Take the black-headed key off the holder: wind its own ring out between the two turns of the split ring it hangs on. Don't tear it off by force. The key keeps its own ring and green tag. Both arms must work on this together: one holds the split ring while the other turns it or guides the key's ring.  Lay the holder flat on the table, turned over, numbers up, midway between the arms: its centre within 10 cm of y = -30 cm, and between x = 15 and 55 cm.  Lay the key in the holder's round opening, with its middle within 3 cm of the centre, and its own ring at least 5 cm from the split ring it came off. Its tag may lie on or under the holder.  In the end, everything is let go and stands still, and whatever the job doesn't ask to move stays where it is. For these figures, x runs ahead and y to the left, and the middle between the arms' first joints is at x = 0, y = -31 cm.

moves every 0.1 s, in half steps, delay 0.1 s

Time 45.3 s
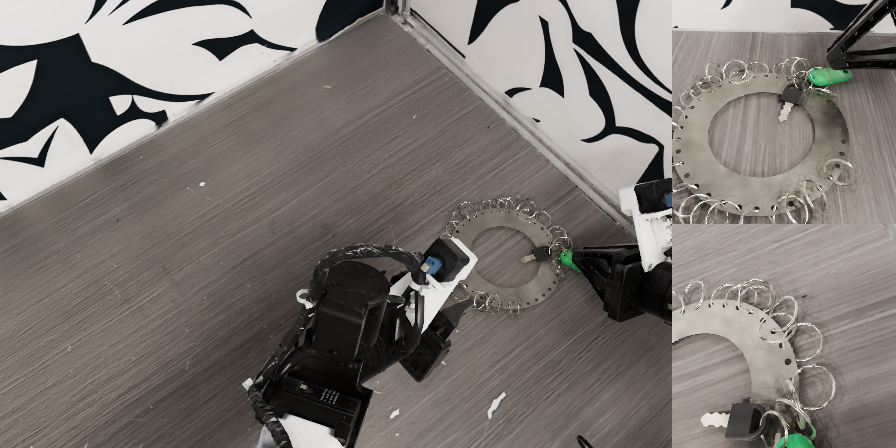C561 R572680345449554567586532540014 L533669327572539557563498422031

hold
hold
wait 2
R498504501
R496506501
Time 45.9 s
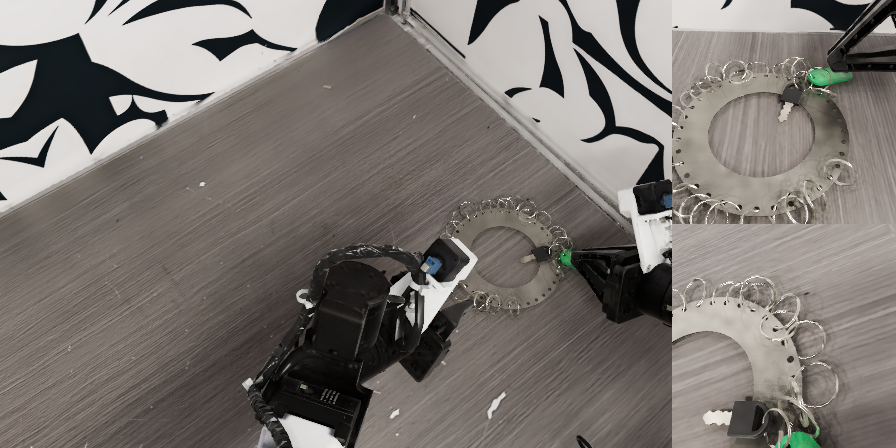C561 R572680345449554567586532540014 L533669327572539557563498422031

R492510503
R492510503
R493508505
R496506506
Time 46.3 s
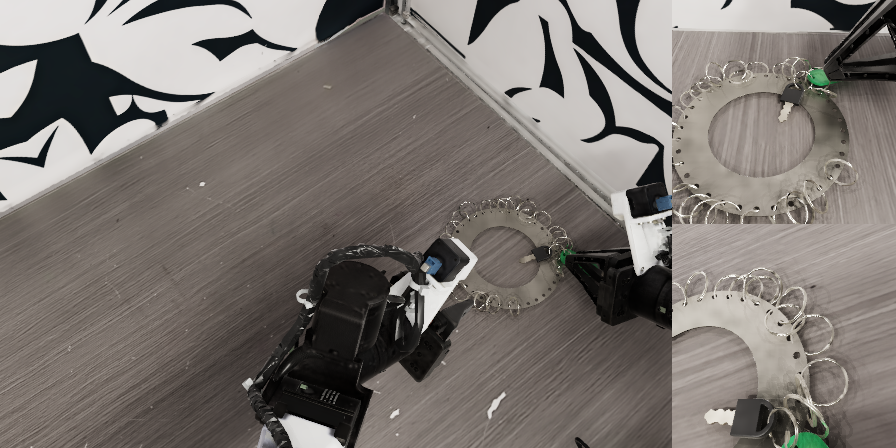C561 R571682344449555566586532540014 L533669327572539557563498422031

R498504505
R499502504
R501498504
R501498504
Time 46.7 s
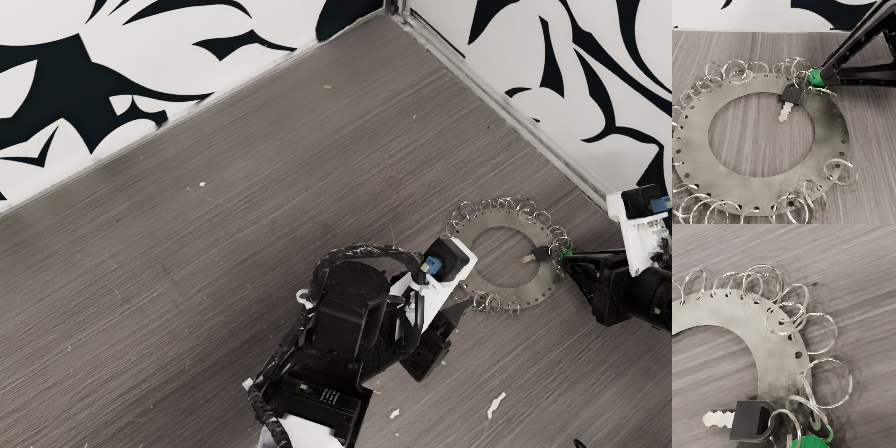C561 R570682345449555566586532540014 L533669327572539557563498422031

hold
hold
hold
hold
